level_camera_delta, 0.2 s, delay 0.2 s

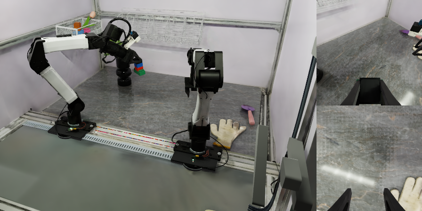R 174 604 1168, 0 94 34, 100 0 -2, 52. L -105 459 1274, 71 52 46, 54 0 -84, 31. Camera 735, 0 49 87, 100 0 0

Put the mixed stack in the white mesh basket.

R500500500500500500501 L409433547501470499483
